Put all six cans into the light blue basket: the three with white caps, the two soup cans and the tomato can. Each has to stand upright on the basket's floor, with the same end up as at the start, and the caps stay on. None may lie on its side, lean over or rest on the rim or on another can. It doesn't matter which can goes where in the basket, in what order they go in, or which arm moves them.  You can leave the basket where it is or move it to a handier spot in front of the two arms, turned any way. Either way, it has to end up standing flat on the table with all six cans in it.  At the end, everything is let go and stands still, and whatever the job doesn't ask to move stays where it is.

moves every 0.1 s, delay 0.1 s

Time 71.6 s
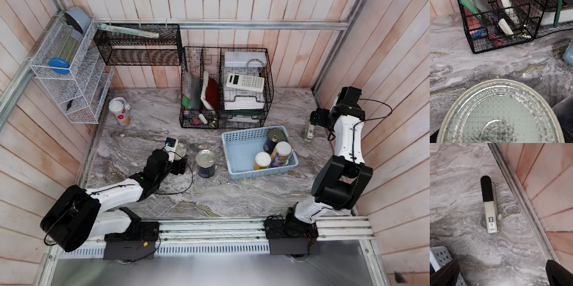C558 R616691391523583550591499459086 L463715371530550581594502465083

L511412513514500491490
L512411511513501491490
L510426508512501493490
L516417509514504491490
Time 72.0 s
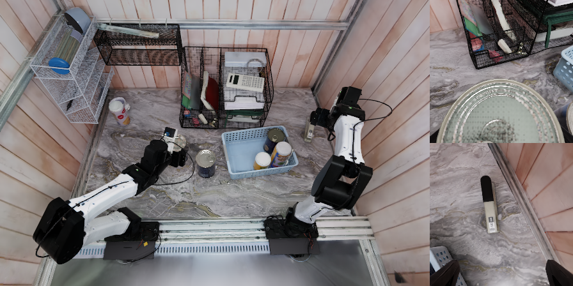C558 R616691391523583550591499459086 L464702373530549582593501465083

L522410509515507490490
L520420508514506491490
L516431508515504490490
L525434509514505490490
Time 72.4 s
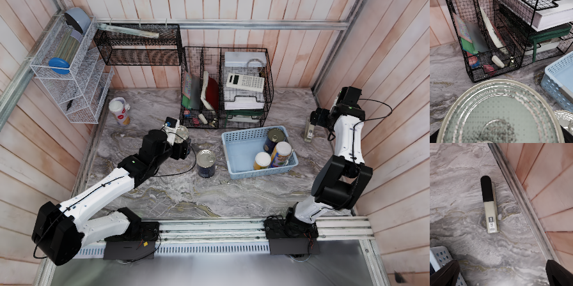C558 R616691391523583550591499459086 L469687374535546581592501460083

L536431511513508491490
L534429511514507490490
L523430511516504488490
L524434510516503487490
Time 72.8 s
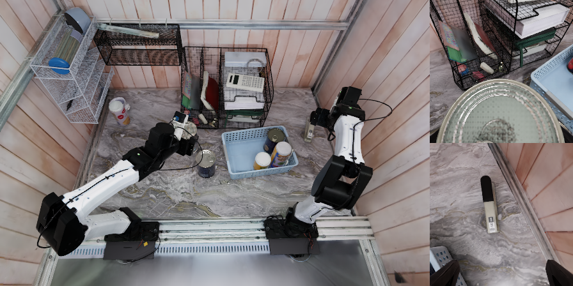C558 R616691391523583550591499459086 L476683375541548578588501453083

L533437512515504488490
L543434514515506488490
L534434512515505487490
L533434512516504486490
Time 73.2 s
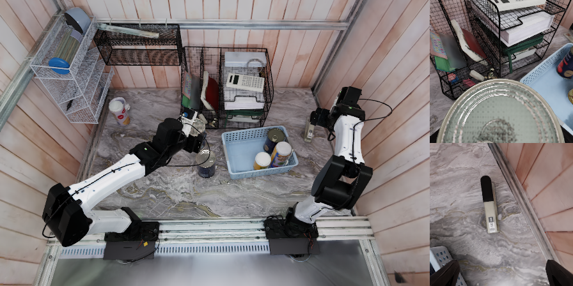C558 R616691391523583550591499459086 L485680377545548575585501448083

L537436513515505486490
L546438515515506486490
L537439512515505486490
L537438511515506485490
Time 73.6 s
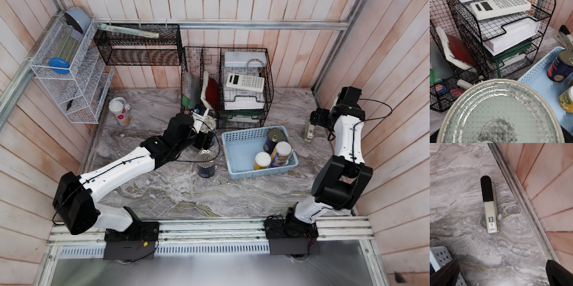C558 R616691391523583550591499459086 L495679379549549572582501443083

L540436513516506484490
L535434513516505484490
L540435512516506483490
L543436511515507484490
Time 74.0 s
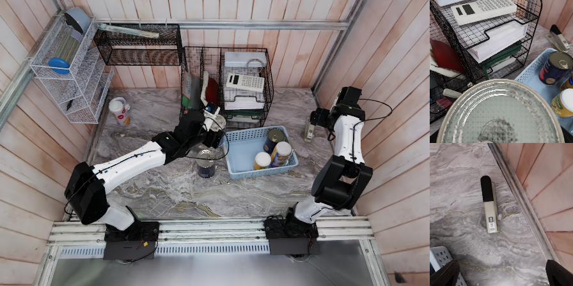C558 R616691391523583550591499459086 L504680380553550569579501438083

L536436512515505483490
L541436512515506483490
L543438511515507484490
L537436511515505484490
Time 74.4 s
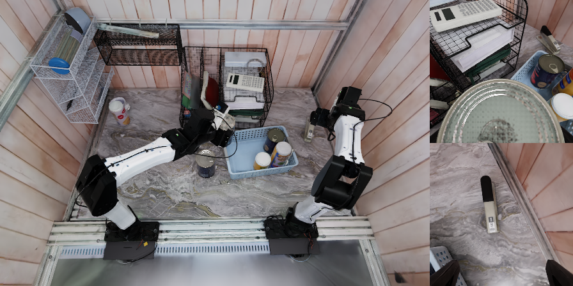C558 R616691391523583550591499459086 L513680382557550565575501434083

L541440509512506486490
L543444507509508489490
L547446508507509491490
L551449507505510493490
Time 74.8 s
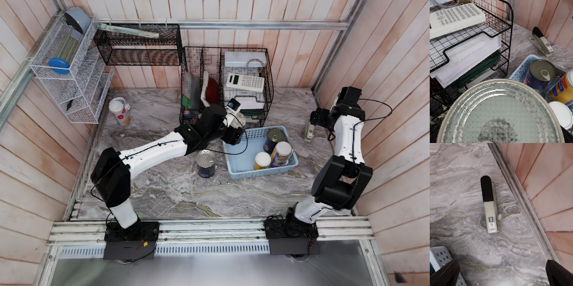C558 R616691391523583550591499459086 L524680384560551561571501429083

L550453505503510496490
L542455503503509495490
L538454503505508493490
L533454502506507492490
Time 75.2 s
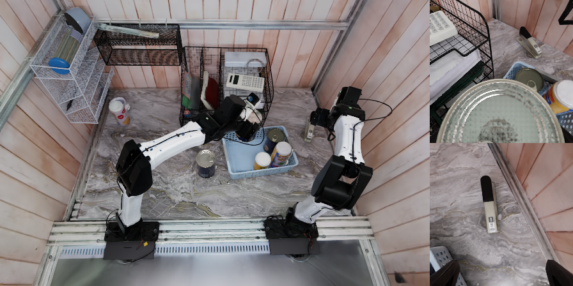C558 R616691391523583550591499459086 L538679387563557553564501423083

L532452505507505491490
L530450505508505489490
L522450502509504488490
L515449501509503488490
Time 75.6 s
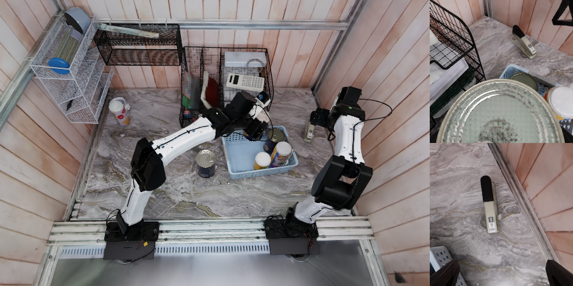C558 R616691391523583550591499459086 L545680388563560549561501420083

L510449501509502488490
L510447502509501487490
L510447502510501486490
L511447502510501486490
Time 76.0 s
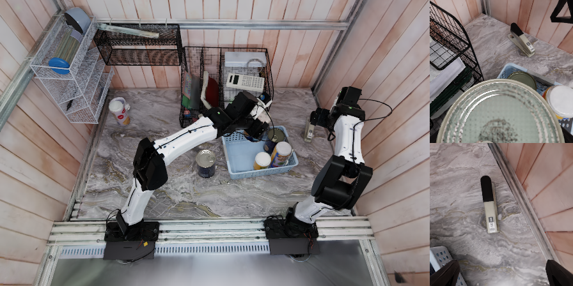C558 R616691391523583550591499459086 L546681388563561548560501420083

L510449502509501487490
L509454502509501488490
L507463502507501490490
L503476502505500493490
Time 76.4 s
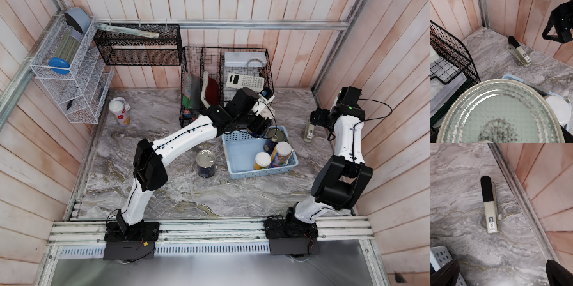C558 R616691391523583550591499459086 L548673388567555550559501419083

L499483500503500496490
L499491501503500496490
L499496501503500496490
L499500501502500496490
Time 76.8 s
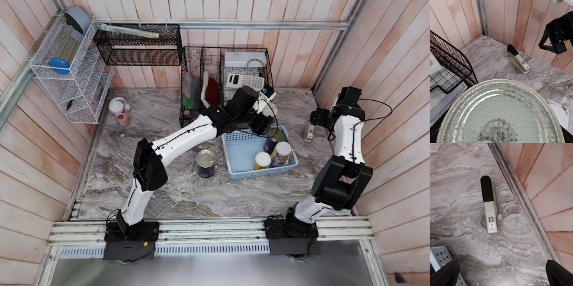C558 R616691391523583550591499459086 L549670389570550551559501419083

L498507500
L498513500499499501490
L497517500
L496517500498499503490
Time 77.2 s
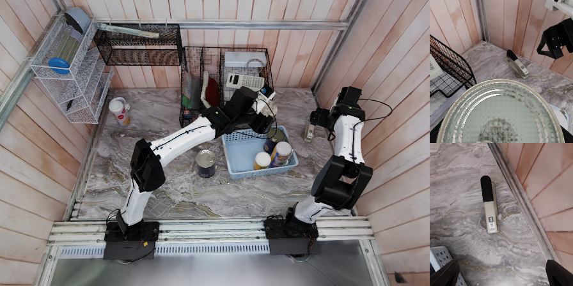C558 R616691391523583550591499459086 L550669389571547552558501419083

L496516500498499503490
L496513500
L497511500
L497511500
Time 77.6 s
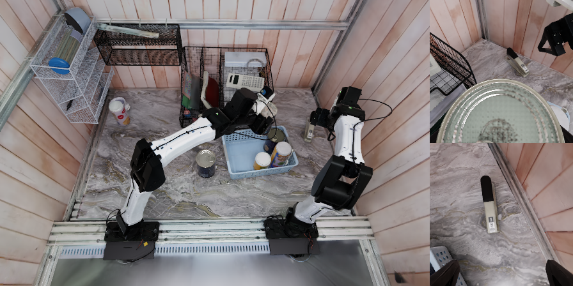C558 R616691391523583550591499459086 L550671388571548552558501419083

L497511500
L497511500
L497509500
L497506500
L498502500
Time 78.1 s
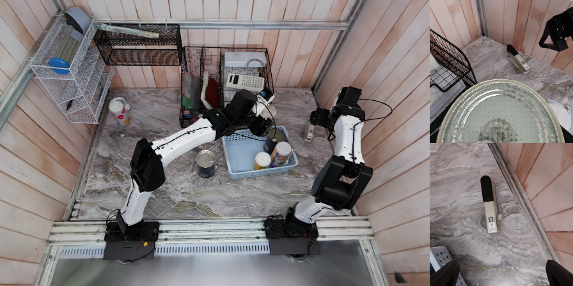C558 R616691391523583550591499459086 L549673388570549551558501419083

hold
L499498500
L499497500
L499498500
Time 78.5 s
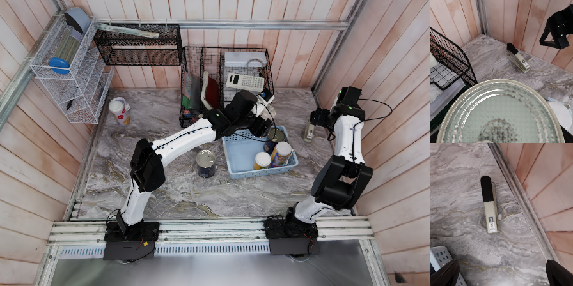C558 R616691391523583550591499459086 L549674388570550551558501419083

hold
hold
hold
hold
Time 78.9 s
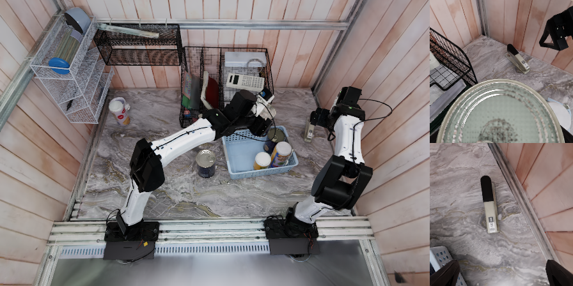C558 R616691391523583550591499459086 L549673388570549551559501419083

hold
L501505501501500498490
L502508501502500497490
L503518502502500496490
L505524503503500496490
L505530503503500496490
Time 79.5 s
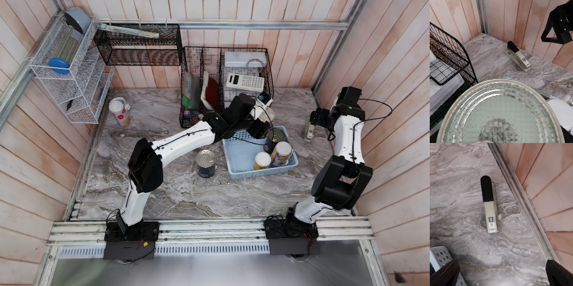C558 R616691391523583550591499459086 L548679388570549551559501419083

L505533503503500496490
L505520503503500495490
L506520504503500495490
L508523505504500495490
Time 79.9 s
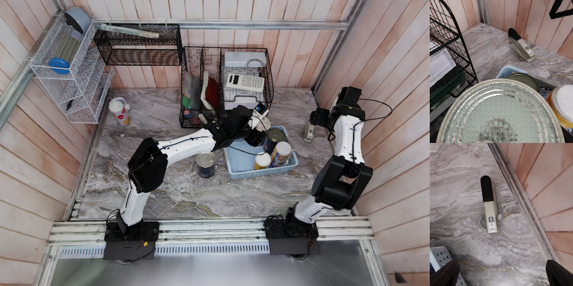C558 R616691391523583550591499459086 L548691387570550551559501419083

L507521505503500496490
L506534504
L506542504
L506544504
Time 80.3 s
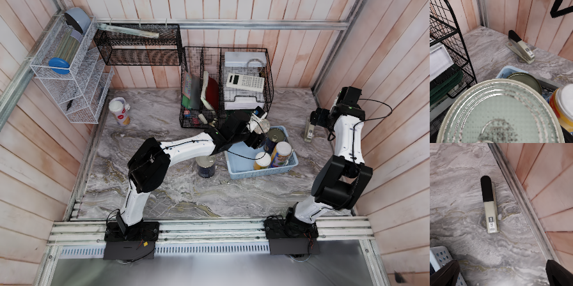C558 R616691391523583550591499459086 L548694387572545553559501419083

L505549503499501502490
L505550503498501503490
L504548503498500503490
L504544503498500503490
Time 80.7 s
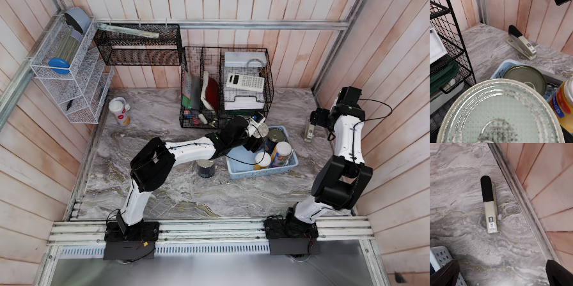C558 R616691391523583550591499459086 L548702387572545553559501419083

L504538502498501503490
L503536502498500503490
L503535501498500503490
L502537501498500503490
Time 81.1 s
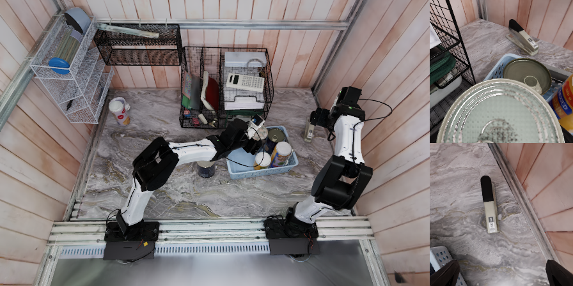C558 R616691391523583550591499459086 L548705388572545553559501419083

L502540501497501504490
L501542500496501505490
L501541500496501505490
L501537500497500504490
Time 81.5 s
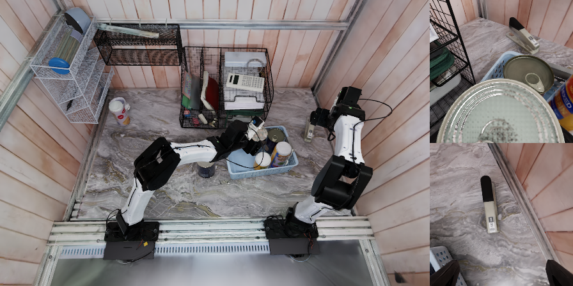C558 R616691391523583550591499459086 L548708388572545553559501419083

L501534500497500504490
L501531501497500504490
L502530501497501503490
L502531501497501503490
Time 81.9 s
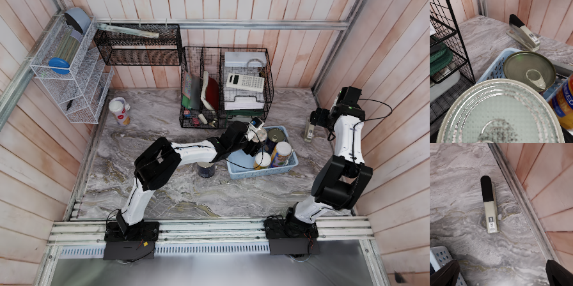C558 R616691391523583550591499459086 L548709388572546553559501419083

L502530501497501503490
L501528500497500504490
L499520500498500503490
L499508500
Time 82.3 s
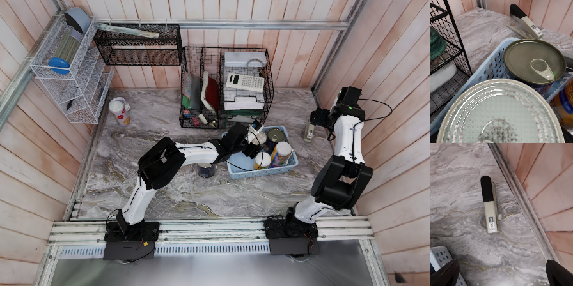C558 R616691391523583550591499459086 L548715388571548552559501419083

L499503500
L499503500
L499503499
L499502499
L499503500
L499503500
L499503500
L499502499
L499502499
L499502499
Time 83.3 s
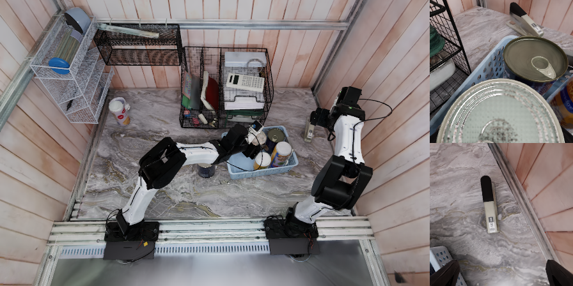C558 R616691391523583550591499459086 L548716388571548552559501419083

L499503499499500501514
L499502499499500501505
L499503499
L496510497497500504500
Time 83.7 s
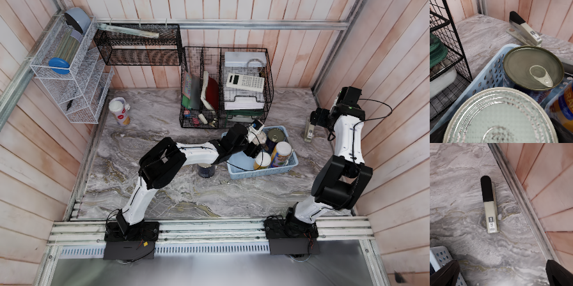C558 R616691391523583550591499459086 L550713389573543553559501419086

L494516496495500507500
L494517496495500507500
L490511493495500507500
L487502490495500507500
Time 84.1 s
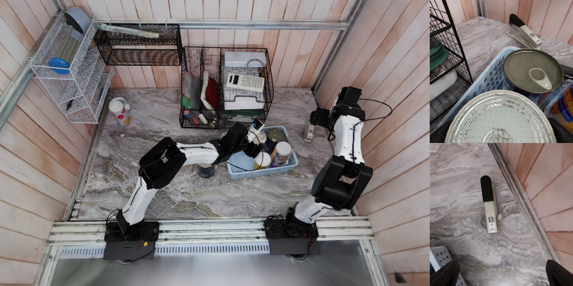C558 R616691391523583550591499459086 L550713389573544553559501419086

L482489487496500505500
L478478484497500504500
L474476485497500504500
L472480487497500504500
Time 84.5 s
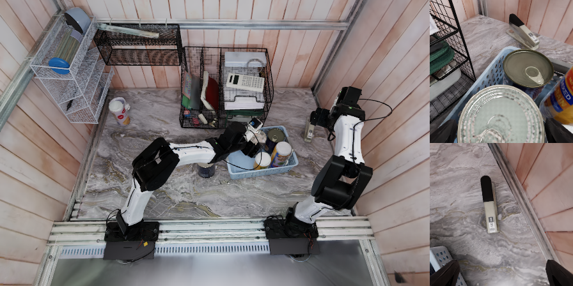C558 R616691391523583550591499459086 L546706386572545553559501419086

L467489490497497505500
L463496493496494506500
L457499497496490506500
L454498500497487506500
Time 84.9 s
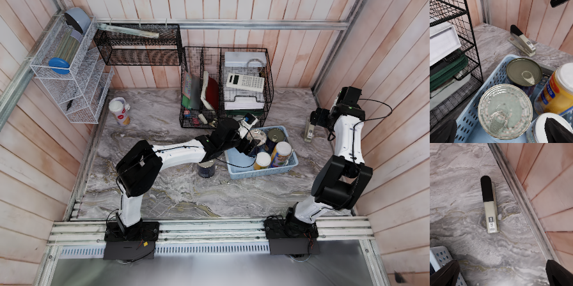C558 R616691391523583550591499459086 L538696383571544555561501420086

L450499503497485505500
L448499505497484505500
L447503508496483504500
L446506508496483505500
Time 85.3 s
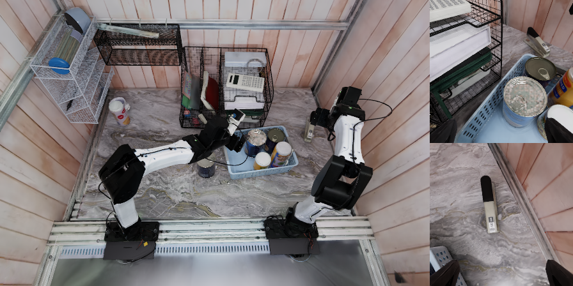C558 R616691391523583550591499459086 L525690384564544563570501429086

L456510506496486505500
L456512506496486505500
L454513507496486504500
L450514507496485504500
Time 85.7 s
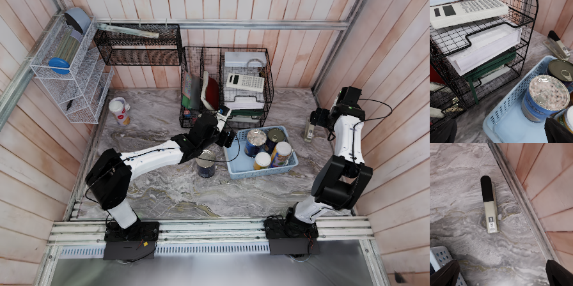C558 R616691391523583550591499459086 L515688387555544571578501438086

L448512509496485504500
L448511510496484504500
L450513509496485504500
L449516509496485504500
